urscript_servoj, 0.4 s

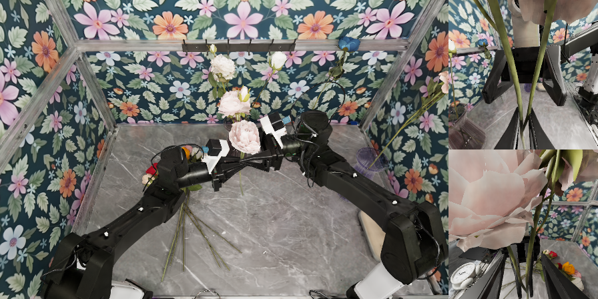R joints 26 95 75 24 -75 4, 303 17 359, -17 98 1, 98 17 -1, 55. L joints -25 79 49 32 49 2, 305 19 310, 26 -97 1, -96 -26 -7, 14. Camera -119 61 886, 63 0 -77, 0 -100 0
servoj([0.4492, 1.6495, 1.3043, 0.4227, -1.3013, 0.0745]) # right
rq_move(107) # right
servoj([-0.4339, 1.3875, 0.8585, 0.5631, 0.8600, 0.0399]) # left
rq_move(218) # left

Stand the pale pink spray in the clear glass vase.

servoj([0.4492, 1.6495, 1.3043, 0.4369, -1.3026, 0.0745]) # right
rq_move(158) # right
rq_move(236) # left
